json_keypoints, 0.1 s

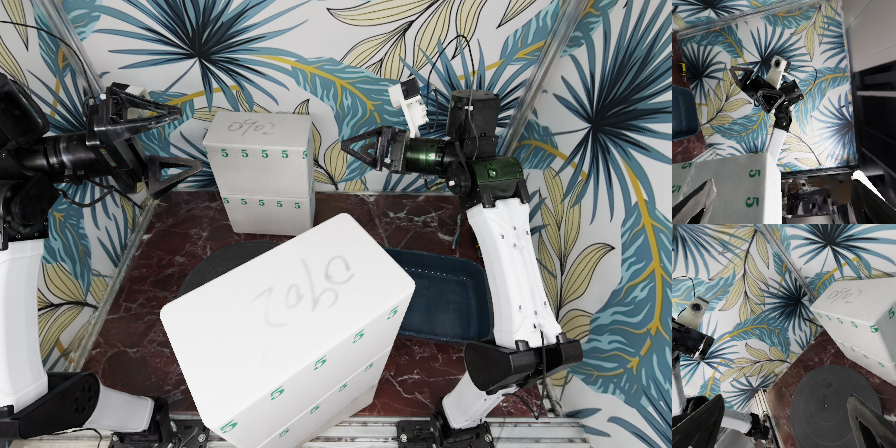R 362 -99 504, 37 91 -17, 67 -39 -63, 94. L 258 141 593, 28 -96 -2, -17 -7 98, 94. Camera -109 -55 877, 63 -1 -78, 0 -100 2
{"right": {"points": [318.0, -208.9, 524.8, 324.1, -77.1, 539.9, 400.2, -121.6, 467.9]}, "left": {"points": [224.5, 256.4, 595.1, 248.9, 137.4, 648.7, 267.7, 145.1, 536.8]}}

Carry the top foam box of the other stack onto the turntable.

{"right": {"points": [342.9, -197.0, 515.9, 353.8, -65.4, 529.9, 429.8, -113.4, 460.1]}, "left": {"points": [254.1, 265.8, 583.3, 284.0, 147.0, 634.4, 309.4, 160.5, 524.3]}}
